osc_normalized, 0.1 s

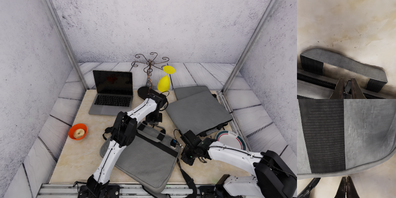R 182 -144 31, 17 21 -96, 85 -53 4, 0. L 391 24 39, 1 -1 -100, -5 -100 1, 10. Camera -128 63 876, 66 0 -75, 0 -100 1

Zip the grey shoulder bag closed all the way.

[-0.002, 0.003, -0.003, -0.004, -0.002, 0.001, 1.00, 0.000, 0.000, 0.000, 0.000, 0.000, 0.000, 1.00]
